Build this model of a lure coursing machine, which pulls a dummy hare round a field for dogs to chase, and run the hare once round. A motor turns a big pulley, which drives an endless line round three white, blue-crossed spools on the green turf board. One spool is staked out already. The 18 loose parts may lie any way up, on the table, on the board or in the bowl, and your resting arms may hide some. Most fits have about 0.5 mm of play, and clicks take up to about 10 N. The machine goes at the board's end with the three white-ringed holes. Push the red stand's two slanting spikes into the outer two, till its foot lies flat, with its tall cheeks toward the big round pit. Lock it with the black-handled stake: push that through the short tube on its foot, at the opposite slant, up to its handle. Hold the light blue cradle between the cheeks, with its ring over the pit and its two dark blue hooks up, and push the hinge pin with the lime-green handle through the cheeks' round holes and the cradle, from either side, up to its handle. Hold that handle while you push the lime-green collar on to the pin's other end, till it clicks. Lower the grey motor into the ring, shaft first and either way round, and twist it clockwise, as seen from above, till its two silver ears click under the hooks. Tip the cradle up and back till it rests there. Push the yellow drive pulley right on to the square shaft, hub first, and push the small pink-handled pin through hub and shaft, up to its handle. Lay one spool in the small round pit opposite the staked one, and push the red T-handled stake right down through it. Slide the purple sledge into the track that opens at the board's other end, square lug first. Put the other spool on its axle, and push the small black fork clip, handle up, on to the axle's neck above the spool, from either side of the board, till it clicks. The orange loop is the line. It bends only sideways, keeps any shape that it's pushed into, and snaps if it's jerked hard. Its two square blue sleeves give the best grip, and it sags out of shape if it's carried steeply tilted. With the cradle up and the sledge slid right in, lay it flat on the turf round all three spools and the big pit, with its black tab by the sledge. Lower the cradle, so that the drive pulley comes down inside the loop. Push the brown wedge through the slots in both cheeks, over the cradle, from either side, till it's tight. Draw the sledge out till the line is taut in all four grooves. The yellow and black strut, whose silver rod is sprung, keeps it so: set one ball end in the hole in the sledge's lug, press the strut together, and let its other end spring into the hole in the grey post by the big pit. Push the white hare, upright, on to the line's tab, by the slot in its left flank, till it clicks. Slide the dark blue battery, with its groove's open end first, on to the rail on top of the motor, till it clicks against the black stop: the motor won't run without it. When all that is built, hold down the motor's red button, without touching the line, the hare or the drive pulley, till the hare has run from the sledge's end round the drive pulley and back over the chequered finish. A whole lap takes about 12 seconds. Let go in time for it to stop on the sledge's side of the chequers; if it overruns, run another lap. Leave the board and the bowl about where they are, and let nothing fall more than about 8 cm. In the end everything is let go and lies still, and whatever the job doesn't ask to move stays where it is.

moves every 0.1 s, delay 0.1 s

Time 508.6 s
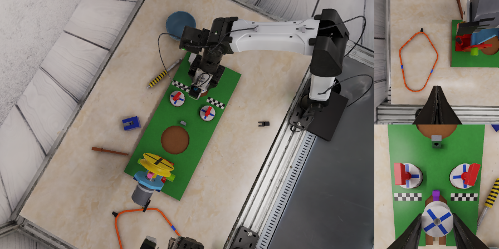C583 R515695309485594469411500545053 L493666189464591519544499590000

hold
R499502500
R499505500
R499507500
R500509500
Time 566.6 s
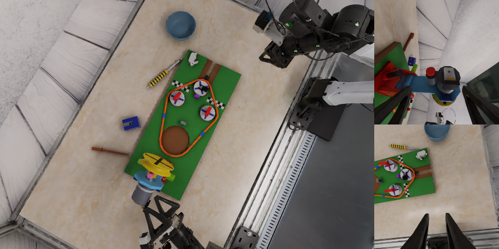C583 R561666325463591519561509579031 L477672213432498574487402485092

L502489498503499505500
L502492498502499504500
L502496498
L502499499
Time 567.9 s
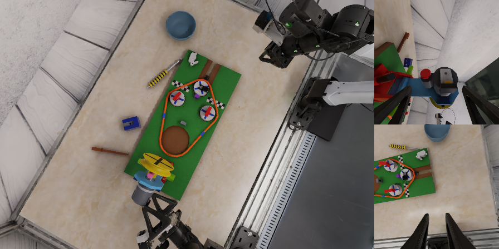C583 R561666325463591519561509579031 L475670215432493573491402482092

L488496509
L489495509
L490495508
L490498508
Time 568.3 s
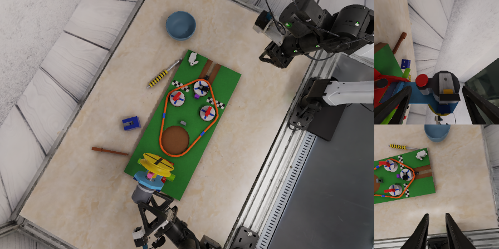C583 R561666325463591519561509579031 L472669218432492573492402482092

L490498507501500500500
L490499507
L493498505
L495496504
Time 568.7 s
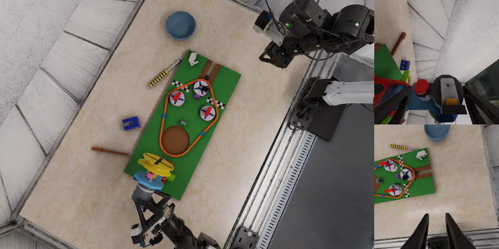C583 R561666325463591519561509579031 L470669219432492573491402482092

L496495503
L496495502
L496495502
L496496502
L497497502
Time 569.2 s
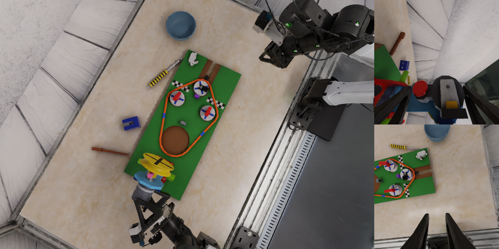C583 R561666325463591519561509579031 L470669220432492573492402481092

L498499501
hold
hold
hold
hold
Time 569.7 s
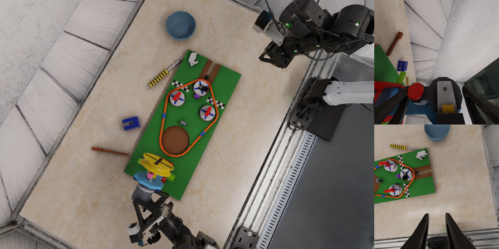C583 R561666325463591519561509579031 L469668220432491573492402480092

hold
L500501500500500500460
L500500500500500500460
L500500500500500500460
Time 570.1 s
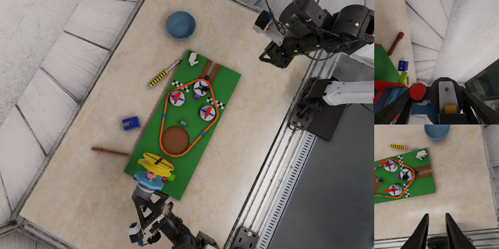C583 R561666325463591519561509579031 L469668220432491573492402481076

L500500500500500500460
L500500500500500500460
hold
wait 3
L501501502495499501508
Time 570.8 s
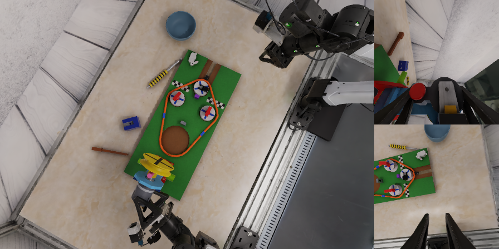C583 R561666325463591519561509579031 L469668220432491573492402481076

L502503505490499502500
L503502507485498504500
L504501509482498506500
L505500511479499507500
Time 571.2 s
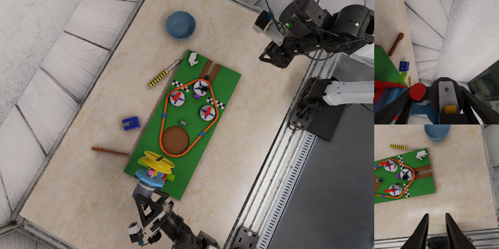C583 R561666325463591519561509579031 L470667222432494573494401487076

L506500513478499508500
L506500514477498509500
L507500514476498510500
L507500515476498510500
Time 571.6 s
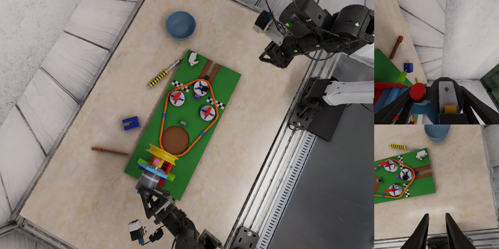C583 R561666325463591519561509579031 L472665227432501573504400505076

L507501515476498510500
L507502515476498510500
L507502515476498510500
L507503515476498510500
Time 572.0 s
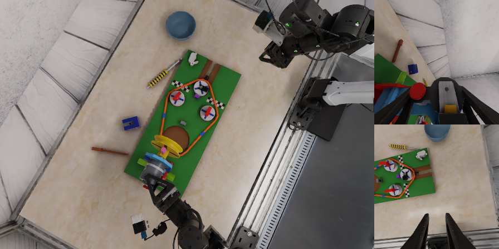C583 R561666325463591519561509579031 L475663233431509572514404525076

L507504514477498510500
L507505513477498510500
L506505513478498510500
L506506513478498510500
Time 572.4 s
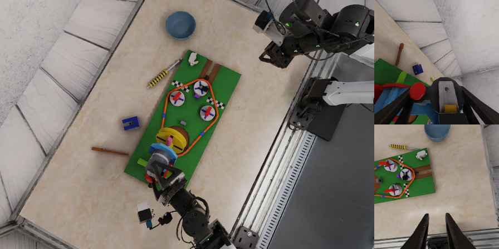C583 R561666325463591519561509579031 L478663239430516569524414545076

L506507513478498510500
L506508513479498511500
L505508513479498511500
L505509512479497511500
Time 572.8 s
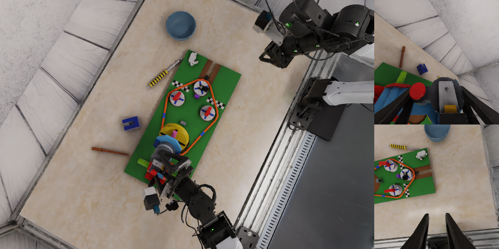C583 R561666325463591519561509579031 L481665245428523566533428561076

L505510512479498511500
L504511511479498510500
L504511510480498510500
L504511510480498510500
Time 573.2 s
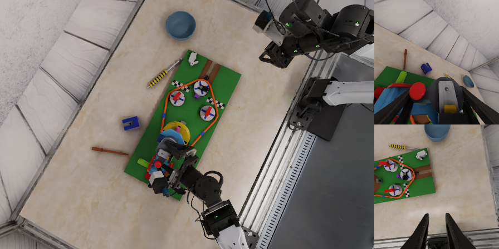C583 R561666325463591519561509579031 L484668250425528560540447575076

L503511509481498510500
L502511508483497509500
L502510506485497508500
L501509505487497507500
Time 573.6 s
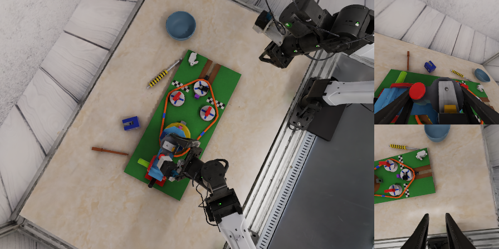C583 R561666325463591519561509579031 L486672254423532555545465582076

L500508504488497507500
L500507503490497506500
L499506502491497506500
L499505501493497505500
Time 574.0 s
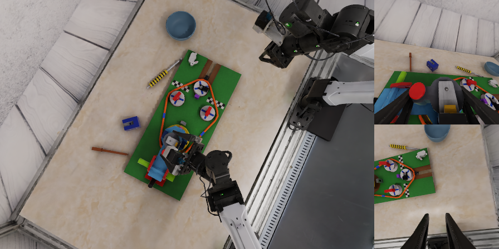C583 R561666325463591519561509579031 L488676257421534550547483587076

L498504501493497504500
L498503501494497504500
L498503501495497504500
L498502501496497503500
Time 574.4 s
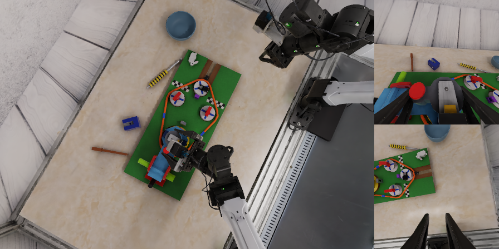C583 R561666325463591519561509579031 L489678259419535547548493588076

L498502501497497503500
L497501500498498502500
L497500499
L497500499
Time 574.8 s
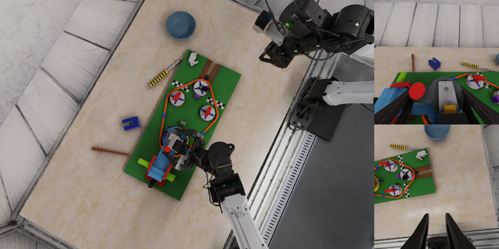C583 R561666325463591519561509579031 L489679259418535545547497588076

L497500499
L497500499
L497500499
L497500499
L498500499
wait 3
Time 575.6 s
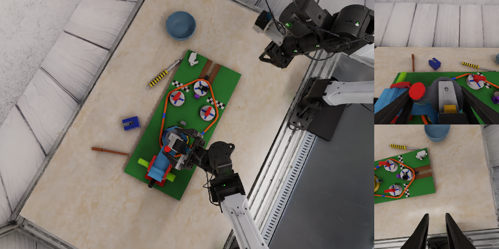C583 R561666325463591519561509579031 L489679259418535545547498588076

L500500500
L501500501500500499500
L501500501500500499517
L501500501500500499517
L500500500500500499511
hold
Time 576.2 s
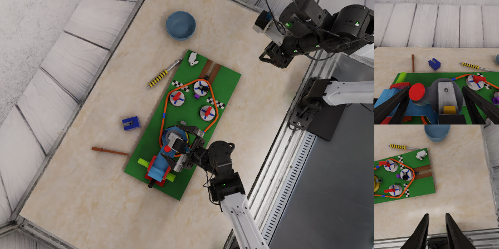C583 R561666325463591519561509579031 L489679260417534545547498588092

hold
hold
hold
hold
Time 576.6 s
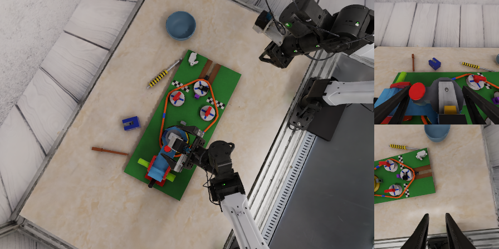C583 R561666325463591519561509579031 L489679259417535544547498588092

hold
hold
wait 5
R500500500502496499500 L513498492497500499500
R500500501504492498500 L525496482494500498500
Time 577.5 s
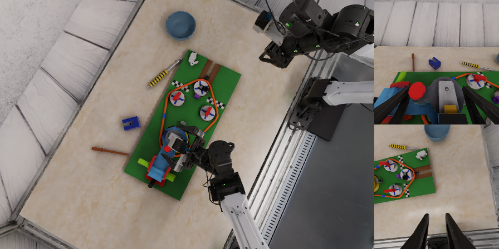C583 R561666325463591519561509579031 L489680259418536544547498588092

R500500501504492498500 L522495482495499499500
R500500501503494499500 L517483483495498499500
R500500500502496499500 L508478485494497498500
L506473488493497498500
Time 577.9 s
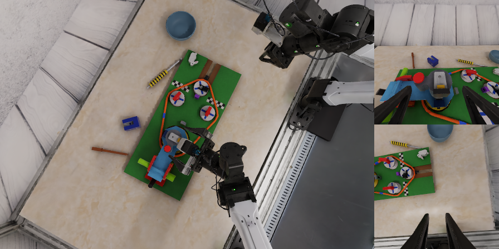C583 R561666325463591519557507582031 L496675257420539545549499587092

L496464495496497498500
L487465499495496497500
L480471501493496496500
L471480502492495494460
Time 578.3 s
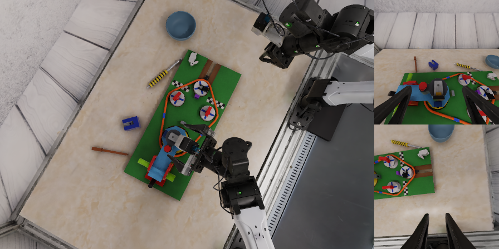C583 R561666325463591519555506583031 L495661259420540544547498588092

L465493503491495492460
L462504505489495491460
L461515504489496490471
L461519503490496490480
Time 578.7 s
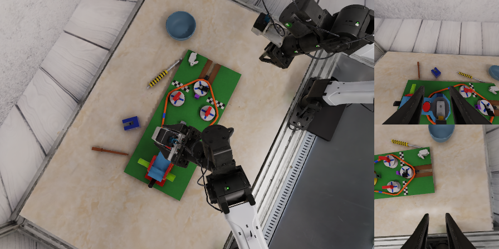C583 R561666325463591519555506583031 L483652262419545538541498591037

L461522501491496489494
L461527500492496489500
L462531498493496489500
L464533496494496490500
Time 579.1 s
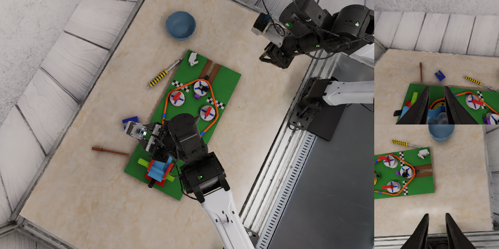C583 R561666325463591519555506583031 L469655263421554531536499593025

L465537495494496490500
L466538494495496490500
L467538493496496491500
L468539491496495491500
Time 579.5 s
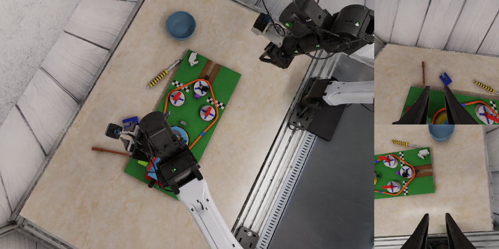C583 R561666325463591519555506583031 L457663262425561525531500595025

L469540490497495491500
L470539490497496491500
L471542488498496491500
L471543487498496492500
